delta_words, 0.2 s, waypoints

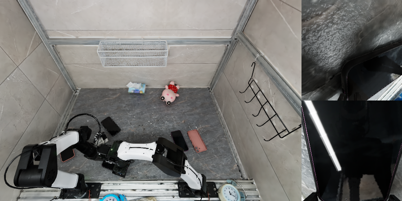R -143 864 227, 2 100 -1, 31 0 95, 72. L -280 862 270, 52 83 -19, 79 -55 -27, 11. Camera 888, 0 77 64, 100 0 0

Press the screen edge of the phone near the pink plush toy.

R right 6 down 14 near 1 tipnear 1 tipright 2 close 1 L left 3 down 4 near 7 ccw 1 tipleft 1
